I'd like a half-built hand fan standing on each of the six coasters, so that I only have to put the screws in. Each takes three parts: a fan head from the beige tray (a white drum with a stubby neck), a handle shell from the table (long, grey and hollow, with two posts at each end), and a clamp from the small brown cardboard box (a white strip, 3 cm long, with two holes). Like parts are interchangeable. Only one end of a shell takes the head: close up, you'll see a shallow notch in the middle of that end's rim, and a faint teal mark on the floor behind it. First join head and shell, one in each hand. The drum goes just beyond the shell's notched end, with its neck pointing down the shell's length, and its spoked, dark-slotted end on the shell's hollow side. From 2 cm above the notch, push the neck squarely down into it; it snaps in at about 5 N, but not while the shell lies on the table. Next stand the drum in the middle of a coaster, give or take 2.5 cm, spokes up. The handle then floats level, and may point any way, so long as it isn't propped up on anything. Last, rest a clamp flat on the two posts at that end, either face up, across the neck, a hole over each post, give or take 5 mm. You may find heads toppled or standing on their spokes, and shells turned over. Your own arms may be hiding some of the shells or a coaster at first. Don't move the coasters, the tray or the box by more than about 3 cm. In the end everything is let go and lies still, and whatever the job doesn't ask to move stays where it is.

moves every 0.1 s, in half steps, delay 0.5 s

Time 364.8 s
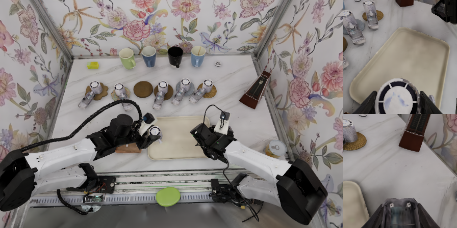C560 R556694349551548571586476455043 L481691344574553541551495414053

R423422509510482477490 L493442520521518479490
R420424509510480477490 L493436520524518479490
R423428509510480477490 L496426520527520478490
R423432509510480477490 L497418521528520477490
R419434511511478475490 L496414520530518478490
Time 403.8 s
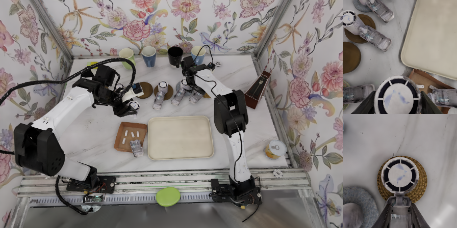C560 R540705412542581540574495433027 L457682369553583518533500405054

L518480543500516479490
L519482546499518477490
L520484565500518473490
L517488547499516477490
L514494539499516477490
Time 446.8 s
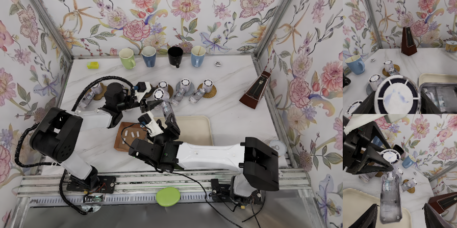C560 R491666347511519598578438503063 L485672379593511534533514407053

R504514471499500486500 L473536540479508518490
R506512466499500486500 L474540539476512519490
R503508457498498487500 L469540553474512520490
R503510466498498485500 L471530539478512516490
R503516466495496485500 L469532532478516516490
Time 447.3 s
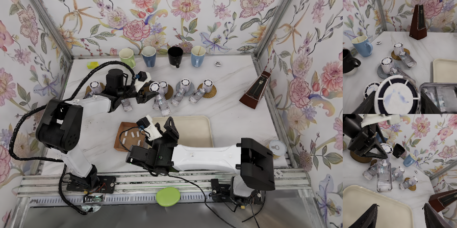C560 R490667343511520597579438504063 L479679393589529536535510407053

R499522465489494485500 L468534530477520514490
R490526457483490485500 L463534545476524516490
R492530464483490485500 L466528526478520510490
R488536465481488486500 L462536510479524508490
R488540468478486486500 L461544493479528506490
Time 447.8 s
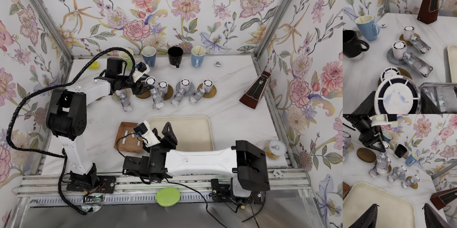C560 R489665336509521597580440506063 L473686406584545532533505406053

R484538467477484487500 L463542500483530504490
R485534468479486487500 L464538495484526500490
R488528471482486490500 L479534479484520494490
R490524475484486491500 L495526469487514491490
R491520476485488492500 L508520470489510488490
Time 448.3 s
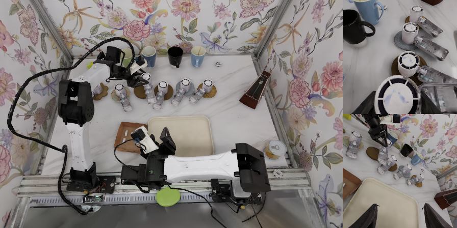C560 R486665330503526596580441514063 L465692418579558521525502403053

R494518479487488491500 L510516477491506486490
R497520482488490489500 L512516481491506486490
R497520482491490489500 L512512484492504485490
R498520485491490489500 L512512486492504485490
R499518483489490491500 L510518485491504486490
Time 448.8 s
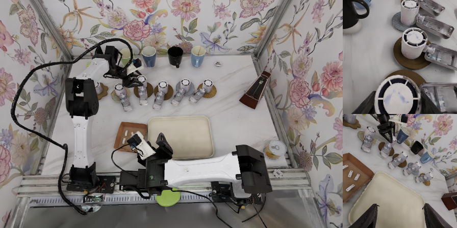C560 R482668325496535594578443525063 L459701421577563511515500401053

R500518484491492489500 L512512486491504486490
R503518487492494491500 L512510486491504486490
R504520490494494489500 L512506484491504486490
R505518491495496490500 L512504484491504486490
R507518492495496490500 L512504484491504486490
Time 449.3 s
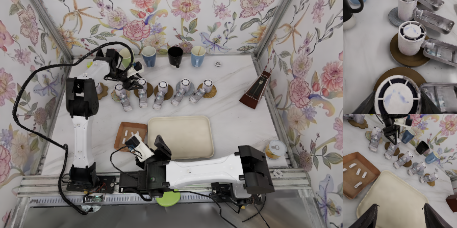C560 R480669323491538592577444530063 L459705419577563510514499401053

R507518492496496489500 L512504484491504486490
R507518492496496489500 L510504485489504488490
R507516495496496489500 L508502488492502491490
R508514497498498490500 L504502490494502495490
R507512498498498493500 L500502494
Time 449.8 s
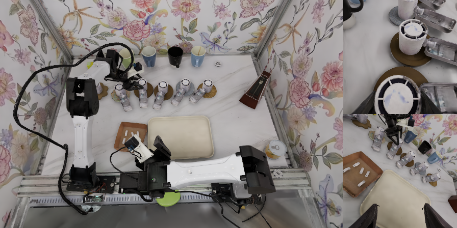C560 R479669322490540591577445532063 L459706420577563510514500401053

R506506500 L498502496
R503504500
hold
hold
hold
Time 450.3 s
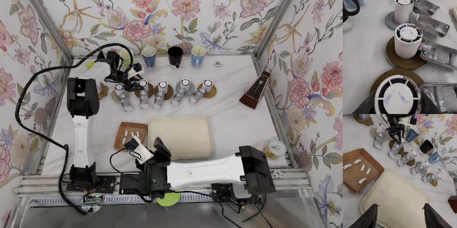C560 R479670322490541590575443534063 L460706418580559507512496401053

hold
hold
hold
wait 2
L499500502499498502514
L499502502499498502505
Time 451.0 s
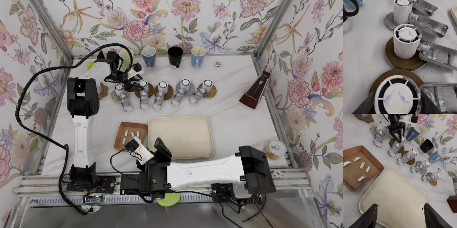C560 R480671321490542590574442535063 L460706418581558507512496401053

hold
L499496504503498500495
L500496506
L500496506
L499496504
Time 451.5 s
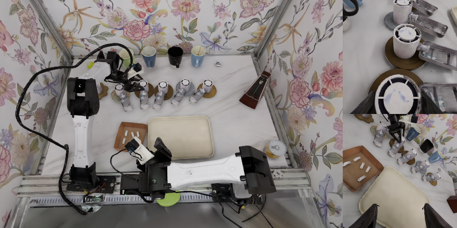C560 R480671321490542590574442535063 L460706417581559506512494401059

L499496502
hold
L499496502
L499492502
L499492502
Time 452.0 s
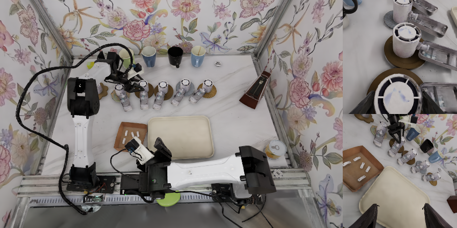C560 R480671321490542590574442535063 L460707417581559506512493401057

L499492502
L499492502
L499492502
L499492502
L499492502
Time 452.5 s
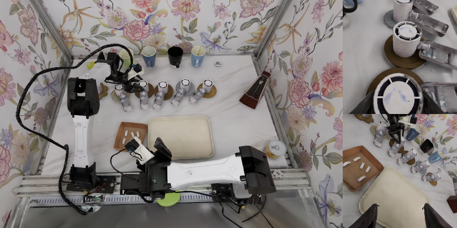C560 R480671321490542590574442535063 L460707417581559506512494401057

L499492502
L500492500
L500494500
L499494502
L499494502
L500496500
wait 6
L500502500499502502514
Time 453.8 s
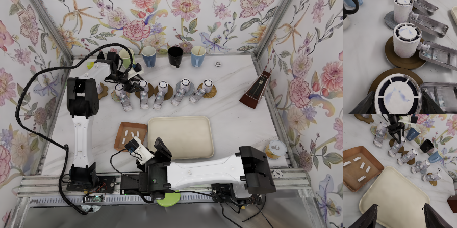C560 R480671321490542590574442535063 L460706418581558507512494401057

L500502500500502500514
L502500501500500500508
hold
hold
hold
L495478503
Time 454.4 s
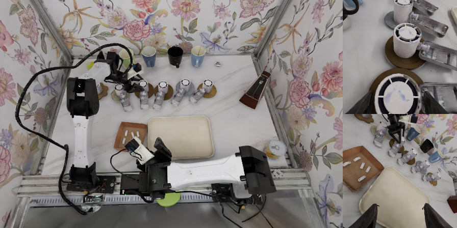C560 R480671321490542590574442535063 L460706417581559507512494401067

L489454504
L486424488499500504500
L485404468498500506500
L497420436495500512500
L510440419494500516500
L519470402493500520500
L521498428491500516500
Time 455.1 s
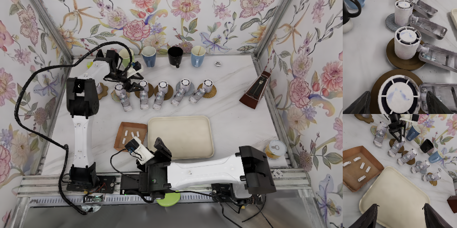C560 R480671321490542590574442535063 L460703418581559507513495401071

L518516431491498516500
L511524433494494516500
L507526416493492517500
L506510441499494513500
L508508446502494513500
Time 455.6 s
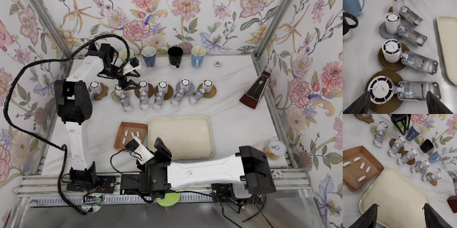C560 R480671321490542590574442535063 L459688407576565507513496401071

L503518442502494513500
L501532421498492514500
L503524442499494513500
L499522446502492510500
L495528445504492511500
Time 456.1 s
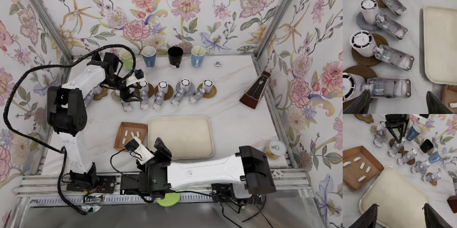C560 R480671321490542590574442535063 L462691391570572505514493401071

L491538425501490514500
L495528445501494511500
L494530449502492510500
L490536451503492508500
L486544437501492511500
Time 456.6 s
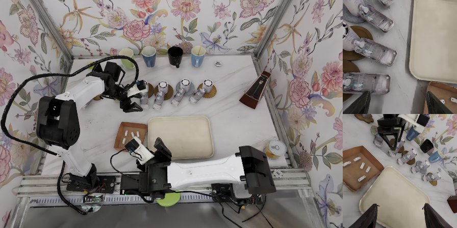C560 R480671321490542590574442535063 L461694378564577507517495402071

L489536445502492510500
L493530462503492508500
L491528474503492505500
L491526476502494504500
L493524481500494503500
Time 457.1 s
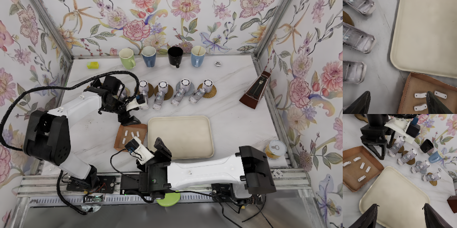C560 R480671321490542590574442535063 L459699364558581509520496402071

L495520482
L496520483500496503500
L496520483
L497520482499498504500
L496518483
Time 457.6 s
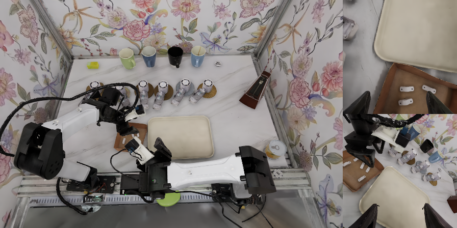C560 R480671321490542590574442535063 L457703356555583512523499403071

L498516487
L499514492
L500512494
L500512494
L500512494
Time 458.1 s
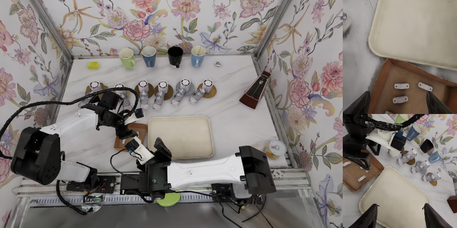C560 R480671321490542590574442535063 L456705353554583513524499403071

L500512494
L500510494
L500506497
hold
hold
hold
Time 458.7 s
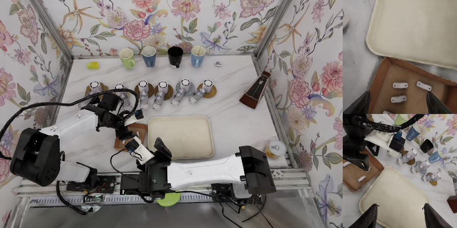C560 R480671321490542590574442535063 L456706352553584513524500403071

hold
hold
L505516504503498500474
L508530507504498498474
L508528507503498500485
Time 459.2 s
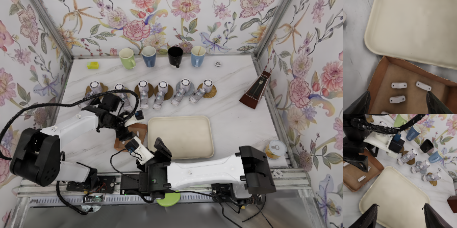C560 R480671321490542590574442535063 L456707352553584513525499403071

L506528511
L505526512
L503528508
L500528506
L500520506
L502518504
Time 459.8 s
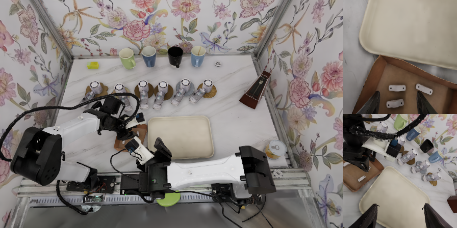C560 R480671321490542590574442535063 L457710351553584514525500403045

L500520500
L498524499497498500500
L498520499
L500514500
L500508503
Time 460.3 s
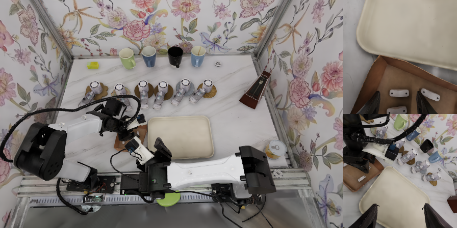C560 R480671321490542590574442535063 L457714352553584515526501403045

L499508502
L500508500
L498508499
L498508499
L498504499
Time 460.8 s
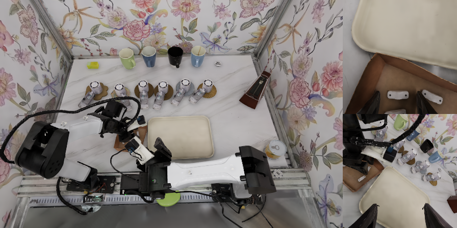C560 R480671321490542590574442535063 L457716352553583515526501403045

hold
hold
L500502500499500502460
L500502500499500502460
L500502497499500502473
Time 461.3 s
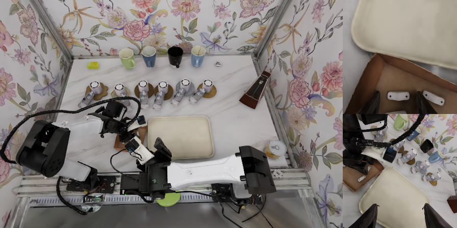C560 R480671321490542590574442535063 L457717352553584515526501404045

L497502497499500502473
L497502497499500502473
hold
hold
hold
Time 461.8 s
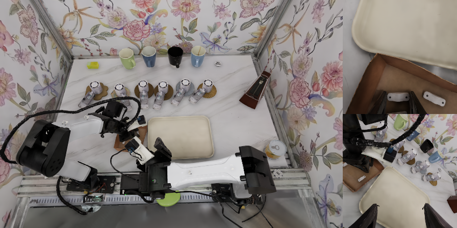C560 R480671321490542590574442535063 L457717352553583515526501404028

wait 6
R495510503493500496473 L500478500
R486520507485498492473 L502454501
R475532510477496490485 L497426516500496500490
R468550512468492485500 L494404532504492498490
R468558509468492482500 L495402539508492494490
R465562507465488482500 L481424552507484495490
R459560504462484485500 L469446563504476495490
R458560506459484486500 L461454578505472497490
R465552501467486489500 L474464565507478495490
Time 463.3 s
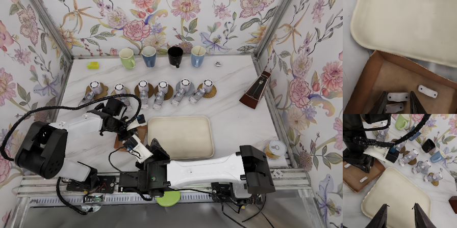C560 R478671322490545589574444537037 L456713351550586512527497404028

R460552500467482489500 L472468568507478495490
R459556498465480491500 L465470573507476495490
R452556503464478492500 L455466588510472495490
R459548501470482495500 L465468573511478496490
R456548499469478496500 L463468569511478496490
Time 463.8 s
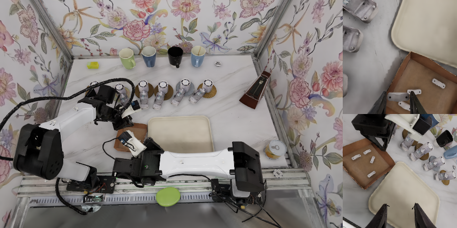C560 R473678326490560579569446549037 L450703361548586518539498408028

R452550500467476498500 L458468572510476495490
R445554505464474498500 L443468583511472496490
R453548502472478499500 L456470571511478496490
R452548500472474502500 L455470567511478496490
R449548500470472503500 L449470567511478496490
